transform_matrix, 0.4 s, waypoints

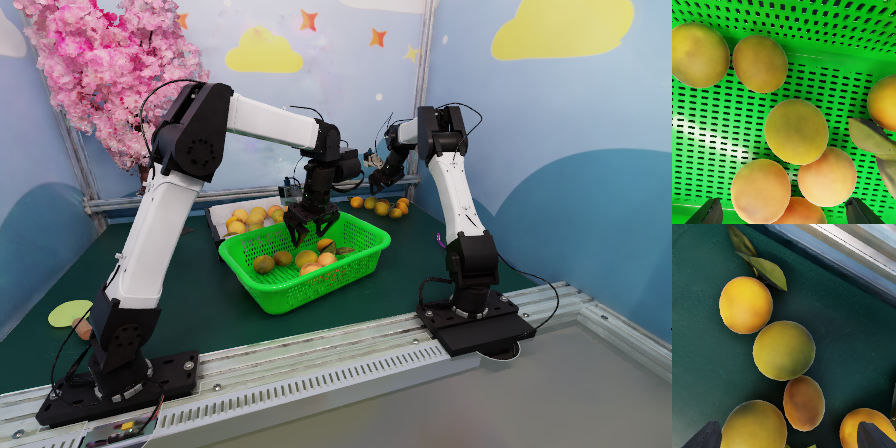R 589 -370 99, 55 7 -83, 41 -89 20, 75. L 240 -29 109, 25 13 -96, 49 -87 1, 71. Camera -402 90 432, 88 -26 -40, -28 -96 0
right matrix: 0.724 0.411 0.554 0.589 0.452 -0.889 0.068 -0.370 0.521 0.201 -0.830 0.099; gripper: 0.075
left matrix: 0.833 0.494 0.251 0.240 0.476 -0.870 0.131 -0.029 0.283 0.010 -0.959 0.109; gripper: 0.071

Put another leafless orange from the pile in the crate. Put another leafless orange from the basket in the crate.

right matrix: 0.759 0.347 0.551 0.639 0.411 -0.912 0.009 -0.365 0.506 0.219 -0.834 0.028
left matrix: 0.830 0.489 0.269 0.269 0.480 -0.871 0.102 -0.027 0.284 0.044 -0.958 0.032
